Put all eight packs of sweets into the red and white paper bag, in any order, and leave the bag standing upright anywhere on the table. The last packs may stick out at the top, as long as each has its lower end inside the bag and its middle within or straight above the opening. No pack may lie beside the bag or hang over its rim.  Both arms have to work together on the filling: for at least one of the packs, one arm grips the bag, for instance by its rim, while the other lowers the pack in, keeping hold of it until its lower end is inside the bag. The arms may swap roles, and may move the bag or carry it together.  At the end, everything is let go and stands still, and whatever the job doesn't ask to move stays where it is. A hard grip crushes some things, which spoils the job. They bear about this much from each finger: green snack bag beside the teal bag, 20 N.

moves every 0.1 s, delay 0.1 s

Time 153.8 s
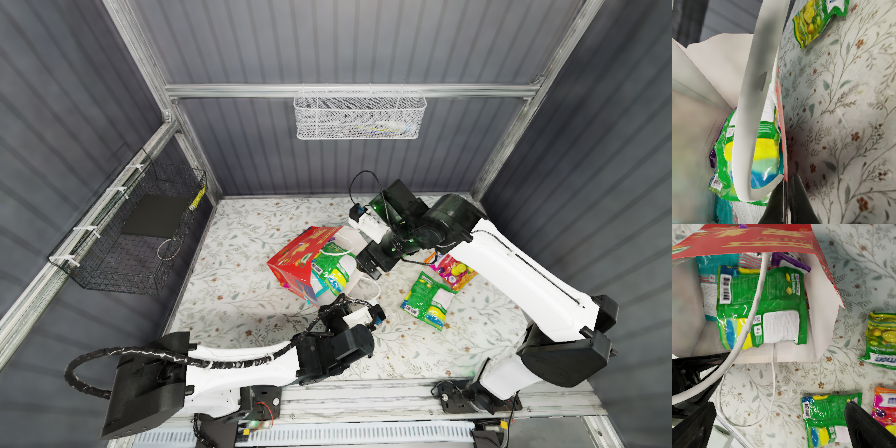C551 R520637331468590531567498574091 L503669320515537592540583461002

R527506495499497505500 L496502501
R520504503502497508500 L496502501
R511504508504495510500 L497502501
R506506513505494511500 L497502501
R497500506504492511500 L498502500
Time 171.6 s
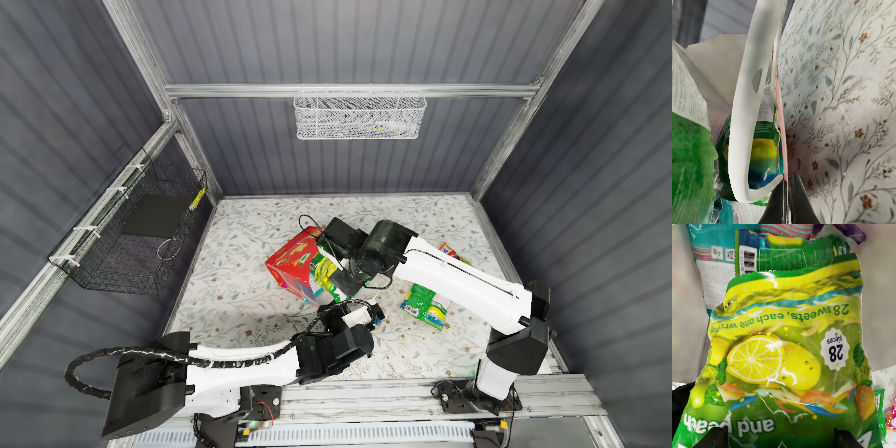C551 R505652323484595529568489573051 L502670320513537592539584461002

R479513518
R478512519
R483510515
R485513514
R487516512
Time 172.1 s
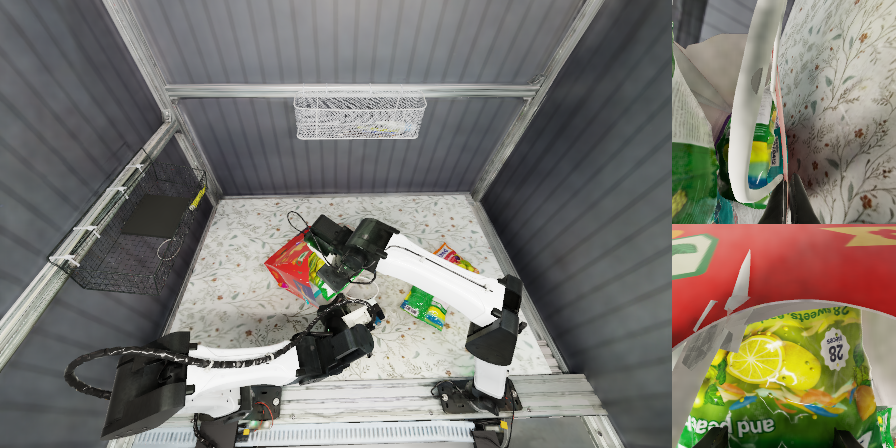C551 R497654328482594530568490572051 L502670320513537592539584461002

R486517513
R487518512
R489519511
R492519509
R494518508498500497500
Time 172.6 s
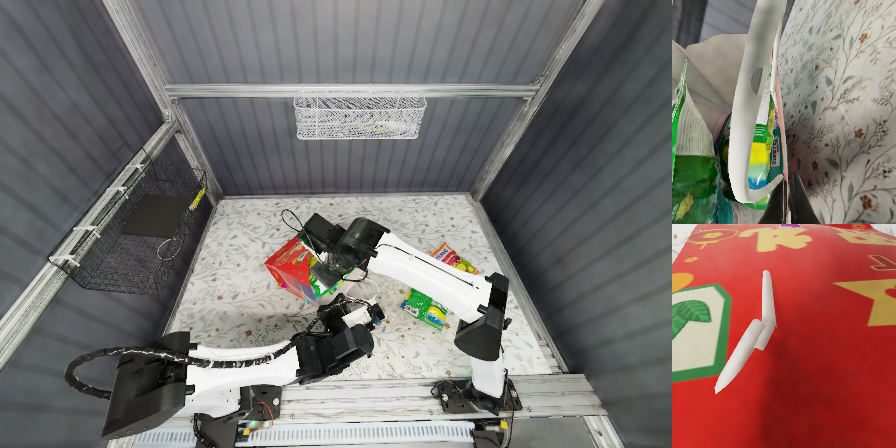C551 R492656331480593532568490572051 L502670320513537592539584461002

R495518508498499497500
R495518508498499497500
R496519508498500498500
R496519507498500498500
R496519507498500498500
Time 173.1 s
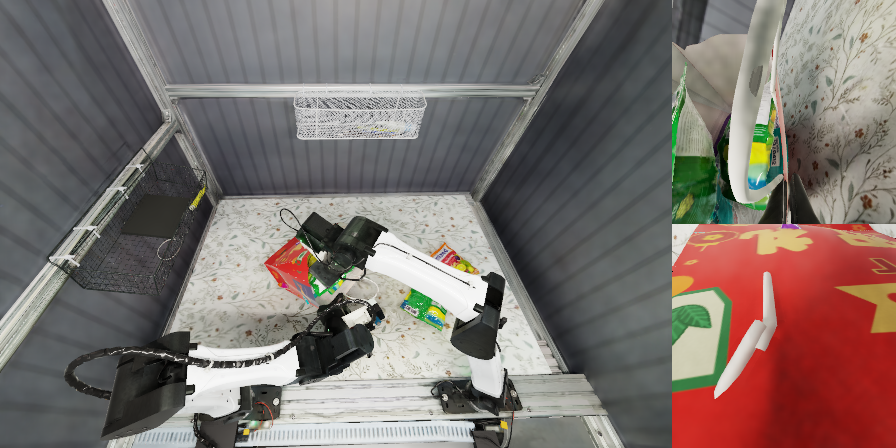C551 R492656331480593531568490572051 L502670320513536592539584462002

R496519507498500498500
R496519507498499498500
R496518507
R496518506
R496517506
R496517506
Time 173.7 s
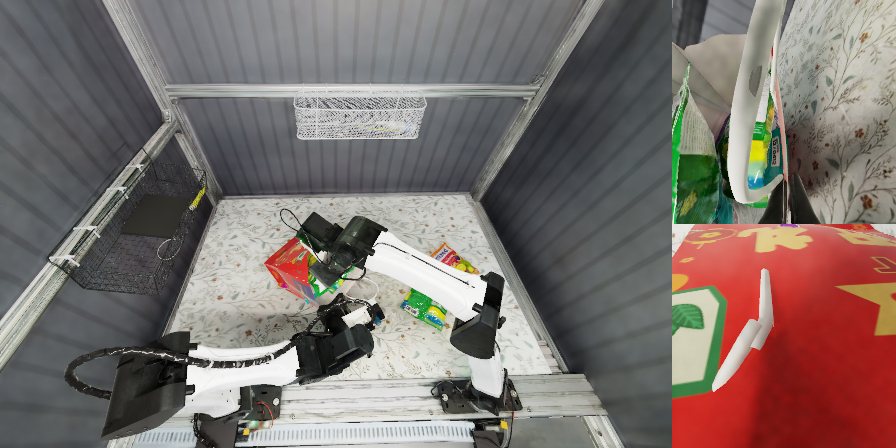C551 R492656332481593531568490573051 L502670320513536592539584462002

R495517506498500498514
R495517506498500498513
R494517505498500499508
R493516504
R493515503
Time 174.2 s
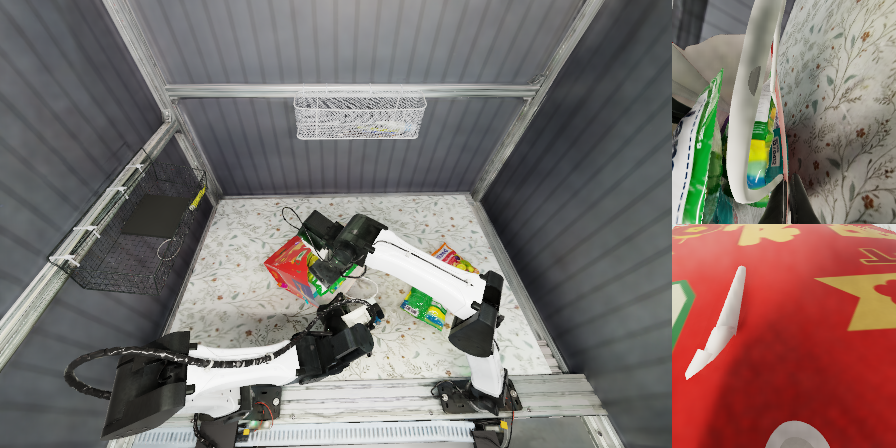C551 R493656333482593531569489572063 L502670320512536592539584462002

R493515504
R493515503
R493515503
R493515503
R493515503
R493515504
R493515503
R493515503
R493515503
R498505499501500502500
R503494494503499504500
R513477485505499507500
R524457477508500510500
R539439468507500509500
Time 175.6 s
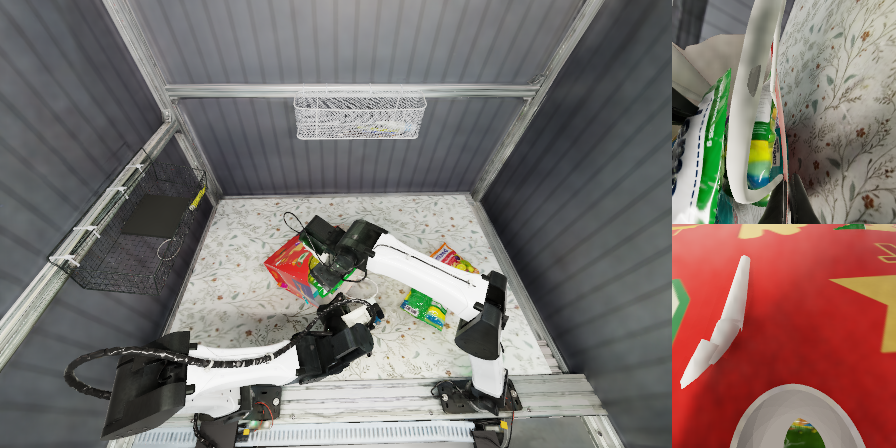C551 R494658331481593532568489572063 L502670320512536592539584462002

R549431464506500508500
R557439466504503505500
R566456468501505500500
R564479485501511497500
R559494502502516497500
